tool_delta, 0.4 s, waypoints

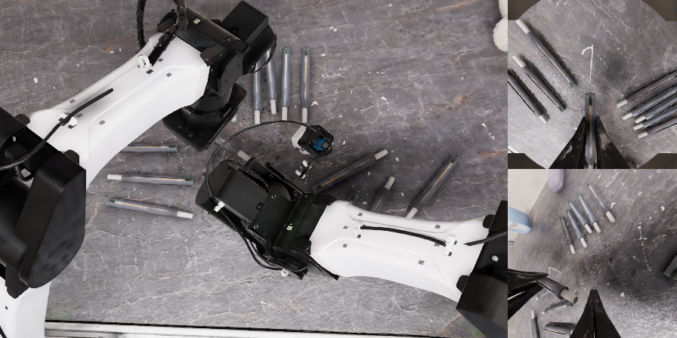R 9 782 271, -11 72 68, 76 51 -41, 0. L -72 765 334, -12 99 9, 59 0 81, 13. Camera 838, 0 94 33, 100 0 0

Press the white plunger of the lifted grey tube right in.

R508491496502505501500 L513498498502505497487
